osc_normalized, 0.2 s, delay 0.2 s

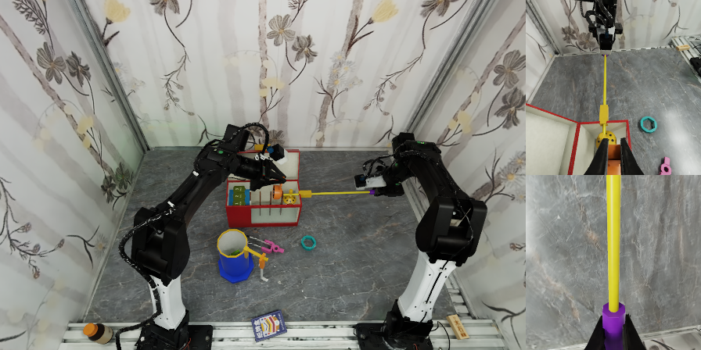R 421 -338 134, 16 12 -98, 99 4 16, 15. L 379 7 259, 4 -88 -47, -100 0 -8, 13. Camera -123 75 891, 63 -2 -77, -1 -100 1

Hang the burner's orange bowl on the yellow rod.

[0.000, 0.000, 0.000, 0.000, 0.000, 0.000, 0.99, 0.024, 0.004, -0.023, -0.006, 0.013, 0.008, 1.00]
